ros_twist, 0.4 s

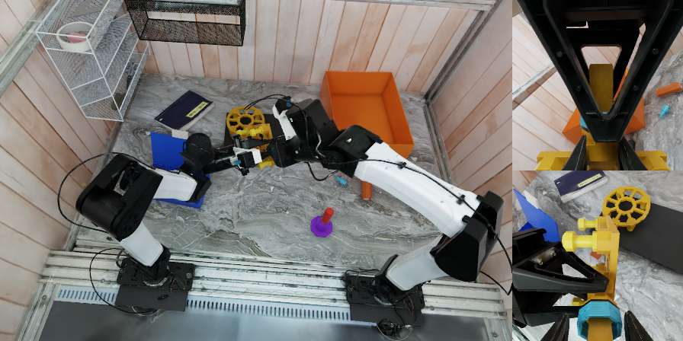R 278 5 250, 50 48 -72, 54 -82 -18, 46. L 296 25 224, 33 -94 8, -68 -29 -67, 22. Camera -186 33 894, 52 3 -85, 7 -100 1

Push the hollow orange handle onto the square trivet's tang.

right_twist: {linear: {x: -0.086, y: -0.106, z: 0.092}, angular: {x: -0.01, y: 0.00, z: -0.06}}
right_gripper: {position: 0.046}
left_twist: {linear: {x: 0.000, y: 0.000, z: 0.000}, angular: {x: 0.00, y: 0.00, z: 0.00}}
left_gripper: {position: 0.000}
